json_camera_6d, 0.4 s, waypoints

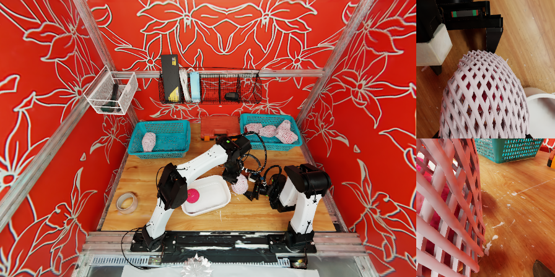R 190 246 900, -89 -14 43, 40 -69 60, 83. L 131 190 805, 26 67 69, -43 72 -54, 59. Camera 875, -1 -64 -77
{"right": {"position": [0.190, 0.246, 0.900], "rotation": [-0.212, -0.709, -0.672, 0.397, -0.691, 0.604], "gripper": 0.083}, "left": {"position": [0.131, 0.190, 0.805], "rotation": [0.863, 0.162, -0.479, -0.435, 0.722, -0.539], "gripper": 0.059}}

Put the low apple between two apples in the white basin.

{"right": {"position": [0.189, 0.249, 0.896], "rotation": [-0.201, -0.710, -0.675, 0.371, -0.693, 0.618], "gripper": 0.097}, "left": {"position": [0.141, 0.174, 0.819], "rotation": [0.864, 0.155, -0.479, -0.403, 0.783, -0.473], "gripper": 0.053}}
